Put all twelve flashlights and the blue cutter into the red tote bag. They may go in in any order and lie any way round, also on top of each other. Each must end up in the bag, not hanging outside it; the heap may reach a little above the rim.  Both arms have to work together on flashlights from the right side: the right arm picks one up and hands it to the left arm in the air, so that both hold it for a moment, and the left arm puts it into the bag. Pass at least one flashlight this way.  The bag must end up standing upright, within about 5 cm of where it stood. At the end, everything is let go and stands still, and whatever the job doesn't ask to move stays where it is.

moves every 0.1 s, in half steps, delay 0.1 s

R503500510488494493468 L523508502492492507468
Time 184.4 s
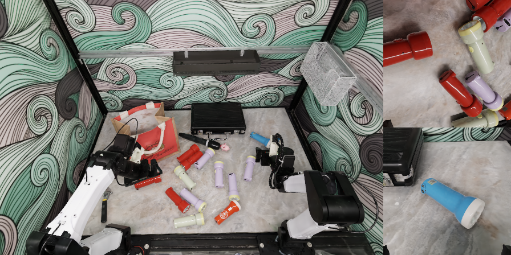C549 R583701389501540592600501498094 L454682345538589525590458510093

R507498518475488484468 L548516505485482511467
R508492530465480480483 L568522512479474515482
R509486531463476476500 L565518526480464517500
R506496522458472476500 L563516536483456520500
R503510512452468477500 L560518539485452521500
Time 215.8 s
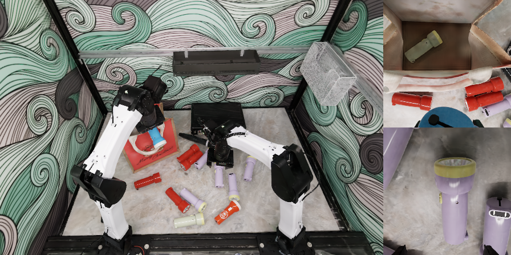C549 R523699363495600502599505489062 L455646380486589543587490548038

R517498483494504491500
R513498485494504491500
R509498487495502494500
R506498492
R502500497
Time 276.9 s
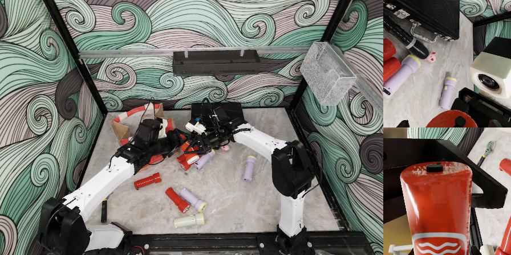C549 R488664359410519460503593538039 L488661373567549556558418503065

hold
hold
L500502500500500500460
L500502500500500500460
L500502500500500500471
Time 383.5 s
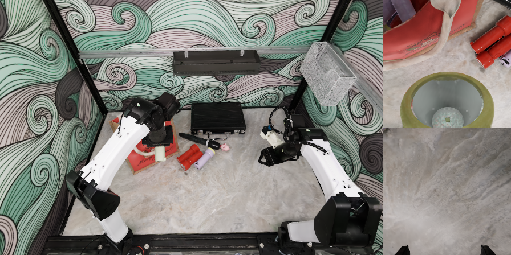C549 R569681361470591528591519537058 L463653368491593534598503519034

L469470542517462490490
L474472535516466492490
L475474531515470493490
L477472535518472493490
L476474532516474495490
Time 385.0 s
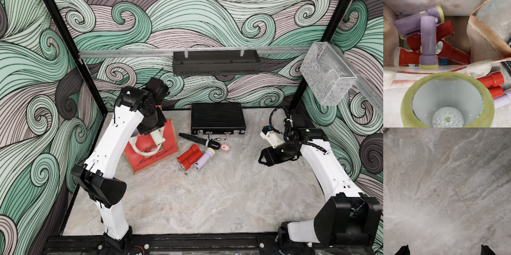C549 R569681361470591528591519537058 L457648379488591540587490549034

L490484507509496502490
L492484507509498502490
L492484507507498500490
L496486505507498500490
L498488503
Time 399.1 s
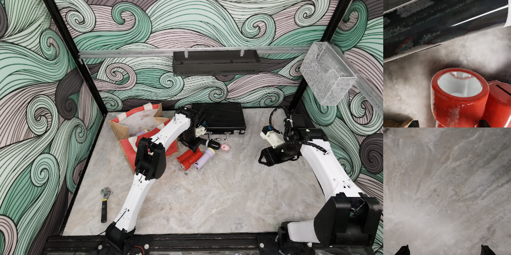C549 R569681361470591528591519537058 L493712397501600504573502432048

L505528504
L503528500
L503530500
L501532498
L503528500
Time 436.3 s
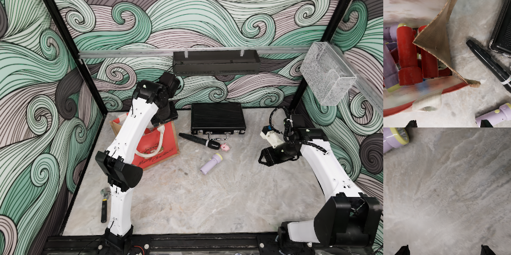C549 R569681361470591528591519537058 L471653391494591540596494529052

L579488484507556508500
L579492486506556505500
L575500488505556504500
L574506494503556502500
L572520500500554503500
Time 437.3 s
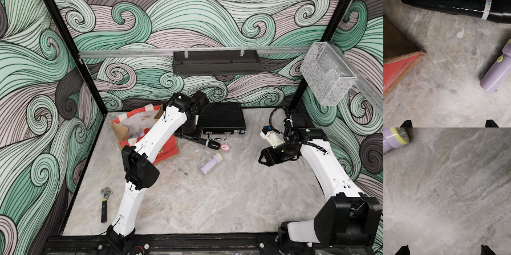C549 R569681361470591528591519537058 L493675383499598519594507468060

L559530511503540492500
L557534510504538491500
L557528514505536489500
L555526513505534489500
L551512518508530486500
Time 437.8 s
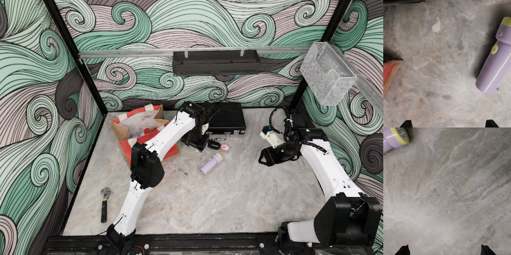C549 R569681361470591528591519537058 L499690381498600508586506449060

L545506516509526487500
L541496515511522485500
L540492517512520487500
L538492516512518487500
L535490516511516488500
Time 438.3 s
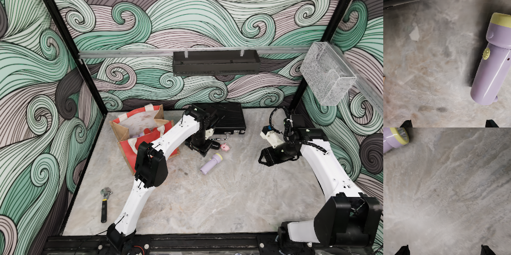C549 R569681361470591528591519537058 L502697381499600504580503440060

L534486515511514488500
L534484518512514487500
L536478519513512485500
L536476519513512485500
L533474519513510485500
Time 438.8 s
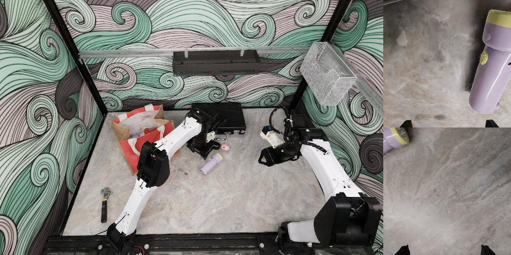C549 R569681361470591528591519537058 L503701380499600501577502437060

L531470518515508486500
L530464520516508485500
L530460520516506485500
L529460518515506486500
L527460517515506486500
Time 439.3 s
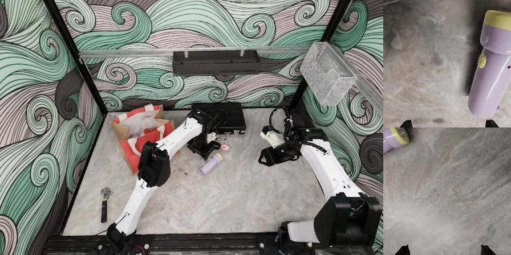C549 R569681361470591528591519537058 L504702380499600501576501435060

L524462518515506486500
L519468514513504489500
L512470511510502493500
L505470506508500493500
L502472504506500495500
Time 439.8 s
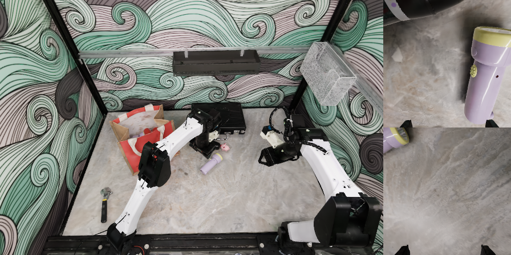C549 R569681361470591528591519537058 L507700383504600506575501433060

L499478502
L497490500
hold
L497510498
L497510498
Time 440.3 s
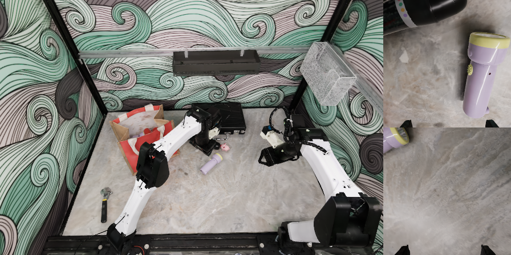C549 R569681361470591528591519537058 L508697383506599508575501433060

L497510498
L497510498
L497508498
L498506499
L500504500
L500504500
L500504500
L520524493500506500500
L541544485503512500500
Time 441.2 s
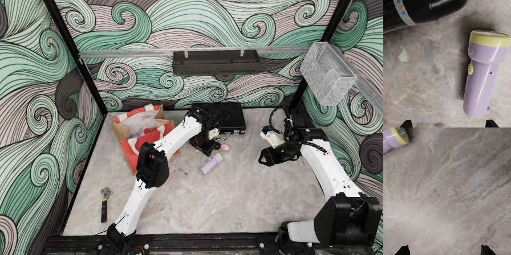C549 R569681361470591528591519537058 L508697383506600508575501433060

L558562478504516498500
L564564477506518495500
L551546491508514493500
L535544506506508495500
L525540513506504495500
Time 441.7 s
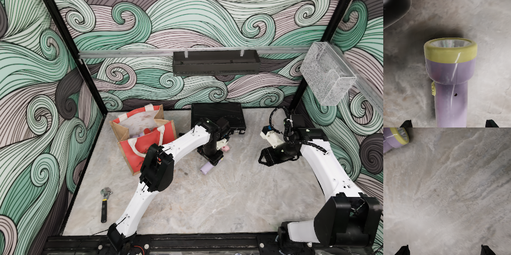C549 R569681361470591528591519537058 L517707376507599509567501426060

L517546515
L510554507
L511548505500502500500
L506544505
L505544504
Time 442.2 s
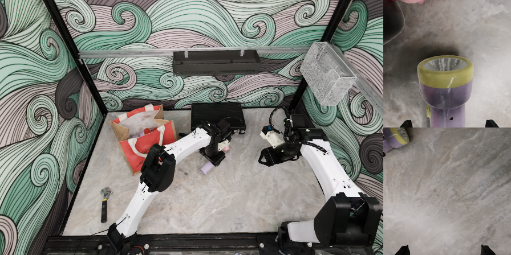C549 R569681361470591528591519537058 L519711378510599511567502426060

L505546504
L503548502
L502552501
L500550500
L500542500
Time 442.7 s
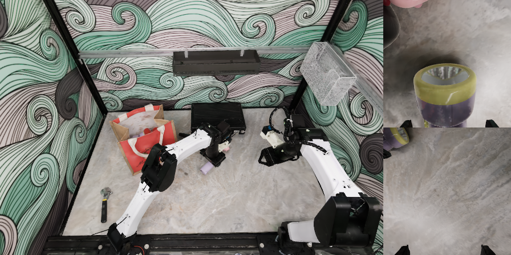C549 R569681361470591528591519537058 L520714379510599512567502426060

L500536500
L498532499
L498532499
L497532498
L500530497
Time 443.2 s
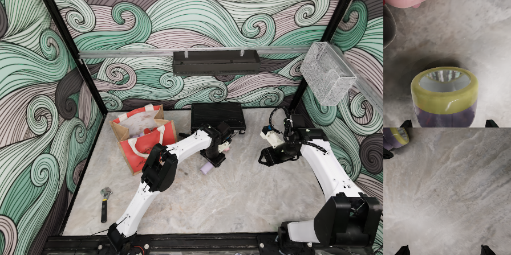C549 R569681361470591528591519537058 L520715379511599512567502426060

L498528496
L497518498
L498506499
hold
hold
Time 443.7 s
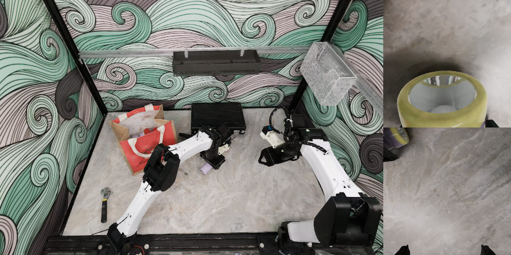C549 R569681361470591528591519537058 L520719379509599510566502425060

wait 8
R485506504503484492513 L502498501501500498460
R470510510503470485513 L502498501501500498460
R462514514507460480508 L502468501500500500476
R461514519507458478500 L499438502500500500484
R475506521509466482500 L502428501500500500484
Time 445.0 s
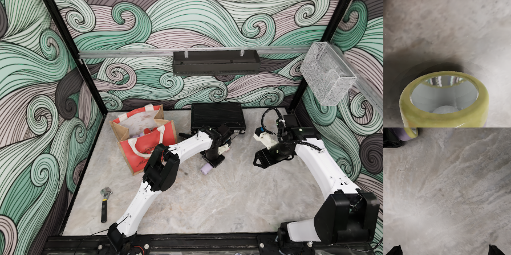C549 R564684361471593523585514551071 L520716379509599510566502425034

R479502522510468483500 L489420495502496501484
R481502523509468484500 L473422485499490504490
R476504522509466484500 L463414480498486506490
R483502520507474488500 L474414488500486503490
R483502517507474488500 L470396490506480499490
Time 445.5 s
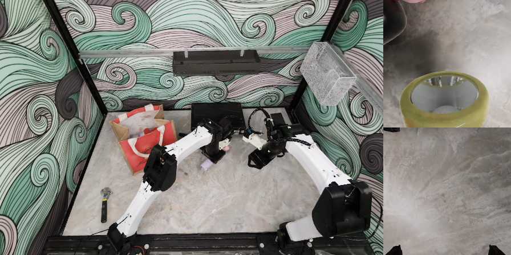C549 R559685363475595520574506567071 L519706378507599509568501427034

R480502517508472486500 L459386488508474499490
R474504518506468485500 L446378485510470500490
R481504516507474488500 L454394491510474500490
R481504519507474488500 L449398492511470498490
R478504516505470486500 L440402493511464498490
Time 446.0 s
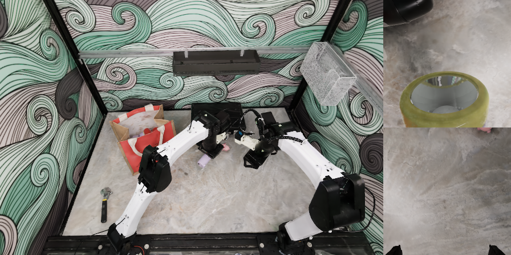C549 R555686364478596518563500577071 L514692376506599512577503436034

R471506519505466486500 L431402489512460501490
R469508519505462484500 L422398488512456501490
R468510516505460484500 L416402486513454502490
R474508515503464485500 L423418486512458501490
R472510514502462484500 L418422487512456501490
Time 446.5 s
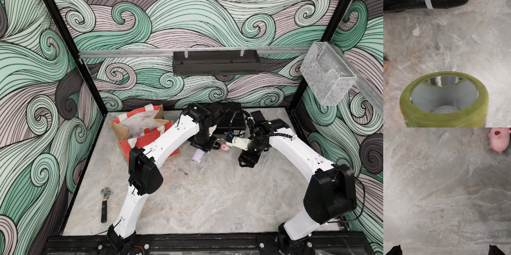C549 R548688367481597516545494589071 L504678374504598518589505455034

R469510515502458484500 L417424489513452499490
R473510510501464486500 L427434491512460501490
R471512509499460484500 L422432492513458499490
R471512509499456482500 L417432491516454499490
R476510509499464484500 L427442491513460499490
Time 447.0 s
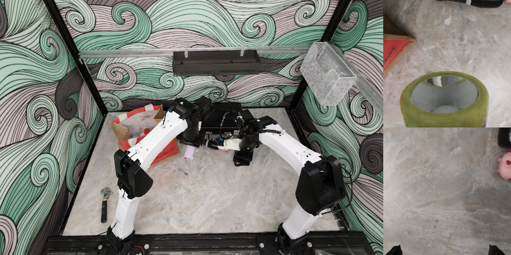C549 R542690370484598513522491597071 L493668373500597523597505476034

R472514507499460484500 L420438494516458499490
R471514506497456483500 L415436497517454497490
R475510507498464486500 L430450498514462498490
R474514505496460485500 L421446499517458497490
R472516504495456484500 L418446500518456496490
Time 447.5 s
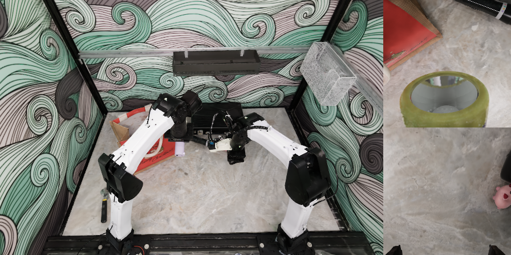C549 R536692373488599511499489599071 L482660374497596529600503499034

R464518508495448484500 L409444503519450494490
R460522508493444482500 L402440508522446494490
R463522503491444481500 L401442510523446492490
R469520502491446481500 L410448508522450494490
R480516497492458484500 L429460505518460496490
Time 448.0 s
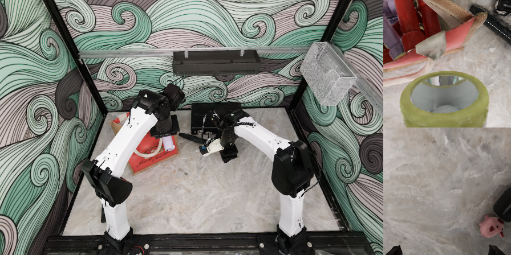C549 R526694377492599506466491594071 L466652376492593536595496530034

R486516495491462486500 L442462507517466497490
R489514495491466486500 L450468508515470496490
R488514496491468488500 L449466509515472496490
R489516492491472488500 L450464508517474497490
R494516488491478488500 L460464503517478497490
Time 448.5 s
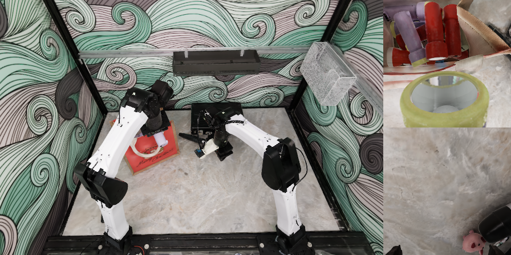C549 R522695378494600504451494587071 L459651378489592537590494543034

R495514489491478488500 L471464499516484499490
R494514491491478488500 L478468499516490499490
R492516494491476488500 L481470499513492499490
R492518491491476488500 L481472499513492499490
R492518491491476488500 L481474499512492501490
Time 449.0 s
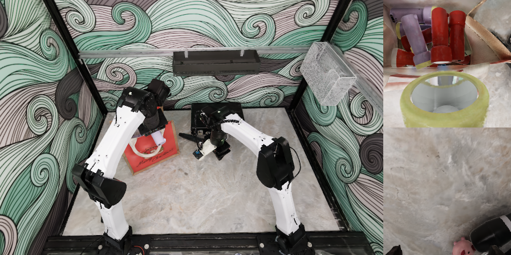C549 R519696379496600502440496580071 L457649378488591539588491547034

R497516488491482488500 L483476500512494501490
R501512488493488490500 L487484501507496500490
R508512486492492491500 L495494504
R509510487492494491500 L499504504
R507510488493494492500 L503506502
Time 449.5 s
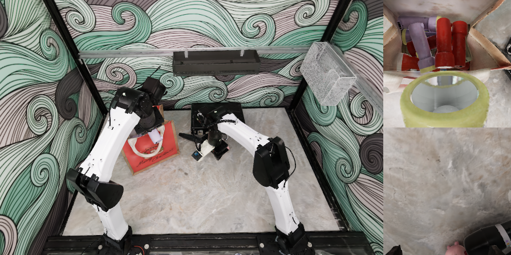C549 R518697379497600501436497577071 L455646378487589543587489548034

R507510490493496492500 L503506502
R507512490493496492500 L503506502
R503508492496498495500 L503506502
R502504494 L503506502
L503506502
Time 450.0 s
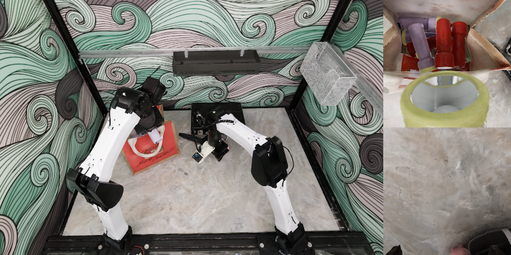C549 R518698378500600499435501576071 L455646378487589544587489548034

L503506502
L503506502
L503506502
L503504500
hold
hold
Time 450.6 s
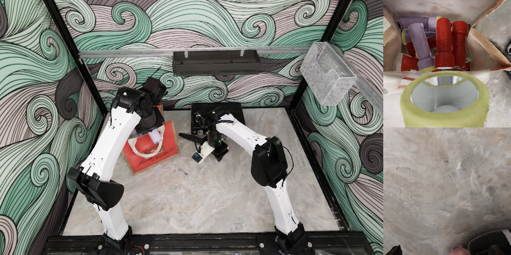C549 R518698378501600498434502575071 L455646378487589543587489548034

hold
hold
R499496502
R499494502
R499494502 L489500522496516505490
R499494502 L478500543496532509490
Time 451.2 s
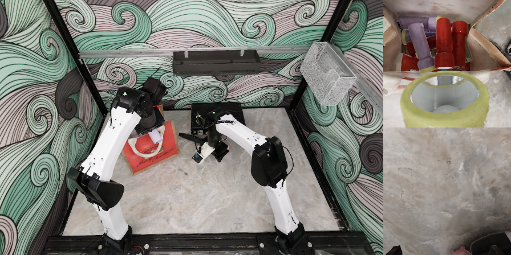C549 R519699378501600498434502575071 L455647378487589543587490548034

R499496502 L469502562493544512490
R499496502 L466502567492552514490
R499496502 L473504564493560512490
R499494502 L477506558492562514490
R499494502 L478514551492564514490
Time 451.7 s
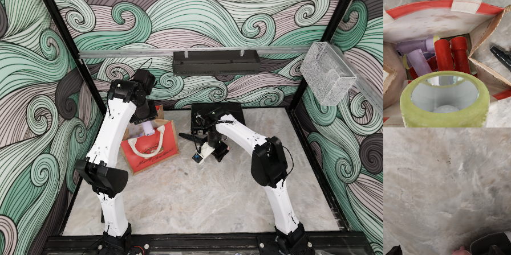C549 R519699378501600498434502575071 L448648392490590542597499525034

R499494502 L481520550492564514490
R499496502 L482532544491564513490
R499496502 L484538545493564512490
L488552541493564512490
L490560540496562512490
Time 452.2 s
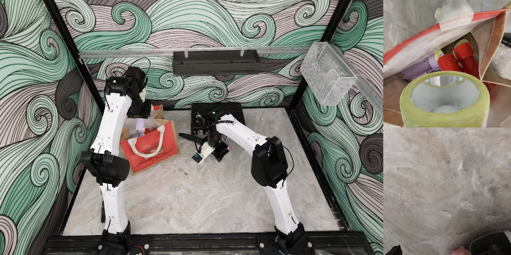C549 R519699378501600498434502575071 L441657401496593536599510487034

L492574534496558512490
L495576531498552509490
L495564526502546507490
L495550521508534506490
L497540515510526503490
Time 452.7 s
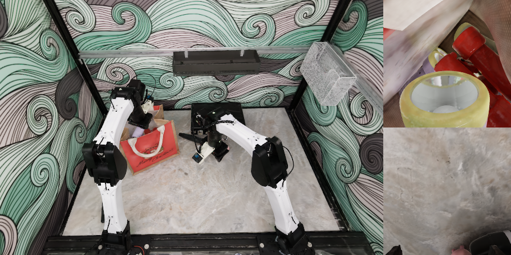C549 R519699378501600498434502575071 L439677403497596526591514462034

L496530509510520503490
L497508510514514501490
L495496511514508501490
L494494505512506501490
L492502501506504502490
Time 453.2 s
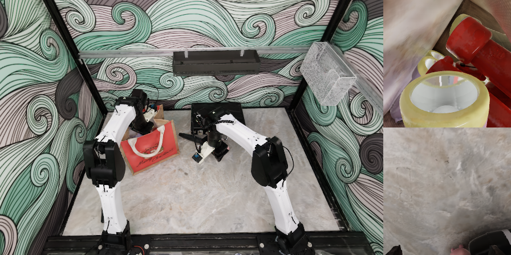C549 R518698378501600499434501575071 L439686404497596527588516455034

L492508497
L492512494499502502490
L494516491
L497520488496502502490
L497522488494502501490
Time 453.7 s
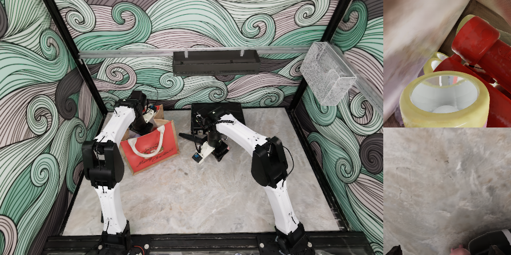C549 R518698378501600499434501575071 L437688404494596529587519455034

L499522487494504501490
L501522488493504500490
L502522487493504500490
L503520485491504498490
L503520485491502498490
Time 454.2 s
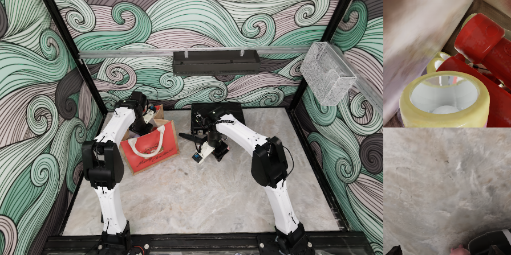C549 R518698378501600499434501575071 L436688404492595530587521456034

L505520484491502496490
L505520484491502496490
L505518484491502496490
L506518485491502496490
L506518485491502496490
L506518485491502496490
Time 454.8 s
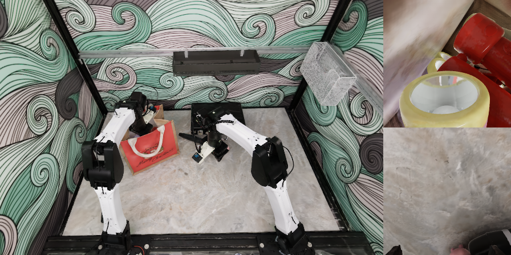C549 R518698378501600499434501575071 L436688404493595530587521456034

L505516486491502496490
L505516486491502496490
L505516486490502497490
L505516486490502497490
L505516486491502498490
L504516488492502497490
L504516488492502497490
L504514488491502498490
L505514489493502500490
L504514488493502500490
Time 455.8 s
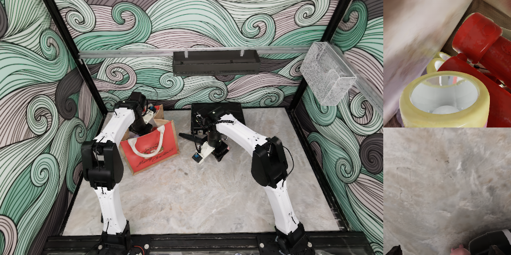C549 R518698378501600499434501575071 L436688404493595530587520455034

L503514490493500500490
L501514488493500500490
L503514490493500500490
L503514490493500500490
L503514490493500500490
L501514488493500500490
L501514488493500500518
L503514490493500500518
L502512491493500500515
L500490510
L500476517511500498500
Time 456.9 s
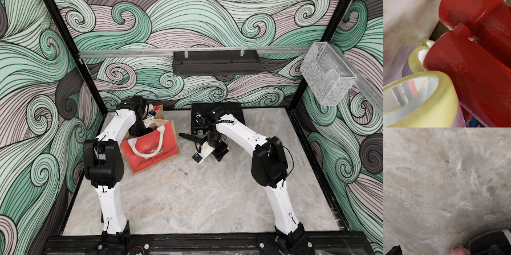C549 R518698378501600499434501575071 L436694400494597521587516453051

L500474517513498499500
L508432526519498494500
L518388536524498488500
L522348534528490486500
L521340523525482483500
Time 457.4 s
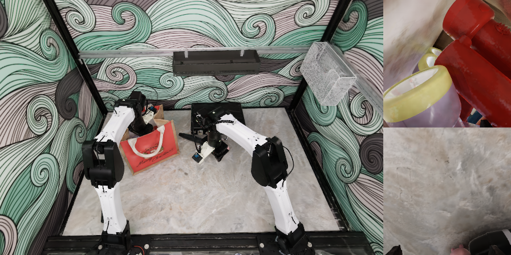C549 R518698378501600499434501575071 L438681405498595531588516455051

L520358490513470485500
L519376464503460485500
L519410447498452486500
L517434436495446486500
L514460431494442488500
